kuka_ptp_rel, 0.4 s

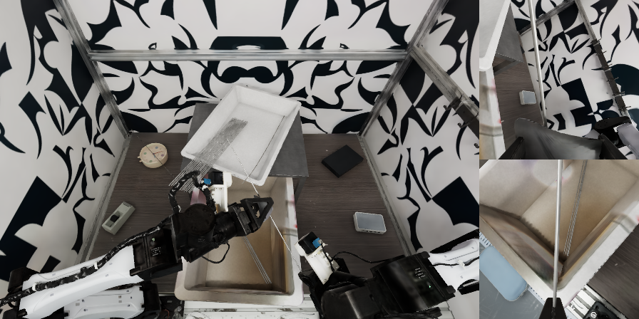R joints 107 56 74 -85 31 63, 33 -111 282, 39 47 -79, 63 -76 -15, 2. L joints -70 57 59 -11 -15 -64, 165 -10 378, 57 -80 -17, -30 -40 87, 61. Camera -106 48 903, 61 -1 -79, 0 -100 1

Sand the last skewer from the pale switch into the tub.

R: PTP_REL {A1 -0.38, A2 -0.02, A3 -0.08, A4 0.20, A5 -0.24, A6 -0.36}
R: GRIP(0.0)
L: PTP_REL {A1 -3.15, A2 0.34, A3 -1.22, A4 1.33, A5 -3.04, A6 -0.64}
L: GRIP(56.8)
